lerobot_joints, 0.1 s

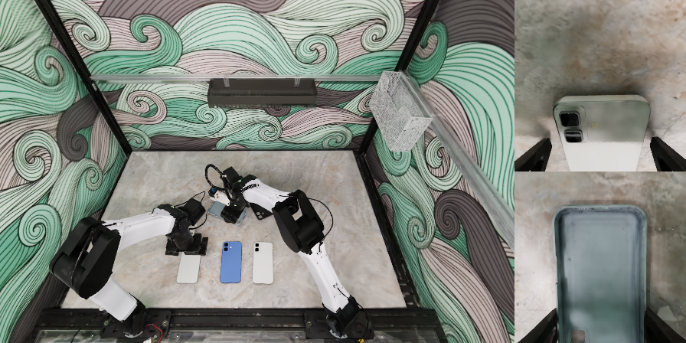R joints 39 135 105 -43 -9 -25, 386 44 14, 14 30 -94, 91 -42 0, 74. L joints -29 95 50 -47 1 -29, 219 180 17, -2 0 -100, -1 -100 0, 93. Camera -133 -63 885, 65 0 -76, 0 -100 0
{"right_j1.pos": 39.4, "right_j2.pos": 134.7, "right_j3.pos": 104.6, "right_j4.pos": -42.9, "right_j5.pos": -9.2, "right_j6.pos": -24.7, "right_grip.pos": 79, "left_j1.pos": -28.8, "left_j2.pos": 94.5, "left_j3.pos": 50.3, "left_j4.pos": -47.2, "left_j5.pos": 0.8, "left_j6.pos": -28.9, "left_grip.pos": 100}

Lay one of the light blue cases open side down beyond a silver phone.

{"right_j1.pos": 39.5, "right_j2.pos": 135.4, "right_j3.pos": 106.3, "right_j4.pos": -46.5, "right_j5.pos": -9.0, "right_j6.pos": -24.6, "right_grip.pos": 66, "left_j1.pos": -28.9, "left_j2.pos": 93.2, "left_j3.pos": 52.4, "left_j4.pos": -51.5, "left_j5.pos": 0.7, "left_j6.pos": -29.3, "left_grip.pos": 100}
